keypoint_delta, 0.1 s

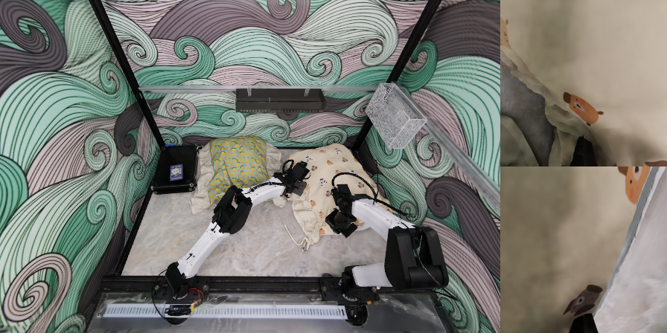R 354 826 361, 9 99 5, 58 -2 -81, 0. L 221 818 593, 37 74 56, 83 0 -56, 0. Camera 866, -1 75 66, 100 1 0

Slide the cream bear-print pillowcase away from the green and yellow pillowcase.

R482501527512499506508500503 L500522540520494489523494493
